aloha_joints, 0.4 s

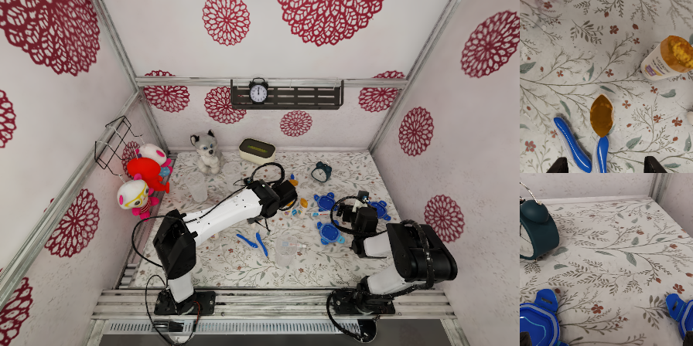R joints -4 91 13 55 10 1, 355 -349 93, 92 -21 -33, -20 -98 4, 93. L joints -54 103 89 -71 -28 -77, 273 67 178, 45 21 -87, 42 -91 0, 49. Camera -130 53 879, 64 0 -77, 0 -100 0
[-0.947, 1.794, 1.559, -1.236, -0.491, -1.353, 0.52, -0.062, 1.582, 0.221, 0.966, 0.170, 0.019, 1.00]

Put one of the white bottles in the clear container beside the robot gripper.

[-0.888, 1.794, 1.409, -1.015, -0.477, -1.269, 0.52, -0.062, 1.582, 0.221, 0.966, 0.170, 0.019, 1.00]
